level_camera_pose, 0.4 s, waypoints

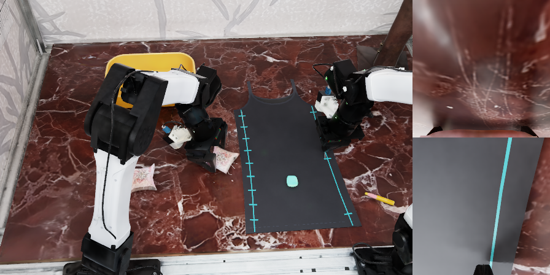R 300 855 627, -15 99 6, 97 14 18, 1. L 26 869 605, 35 93 -13, 35 0 94, 64. Camera 883, 0 79 61, 100 0 0
R575714407485599506597514518001 L506717401535593487535500594064

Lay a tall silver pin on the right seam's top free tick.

R576715405486599503597514518000 L506717401535593487535500594042
